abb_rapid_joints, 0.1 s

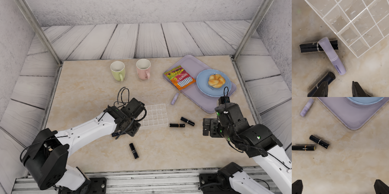R joints 26 46 52 -65 16 24, 196 -264 197, 56 -5 -83, -6 -100 1, 94. L joints -45 90 58 -43 -7 -8, 247 94 80, 28 -10 -95, -57 -82 -8, 30. Camera -83 26 873, 53 -1 -85, -3 -100 -1
T_ROB_R: MoveAbsJ [26.0,46.3,52.1,-65.3,16.5,24.1], vmax, fine, tool0;
T_ROB_R: g_MoveTo 93.6;
T_ROB_L: MoveAbsJ [-44.8,89.9,58.1,-42.5,-7.2,-8.3], vmax, fine, tool0;
T_ROB_L: g_MoveTo 30.5;

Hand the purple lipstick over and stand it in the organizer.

T_ROB_L: MoveAbsJ [-45.2,88.5,55.9,-39.3,-10.5,-21.1], vmax, fine, tool0;
T_ROB_L: g_MoveTo 31.2;
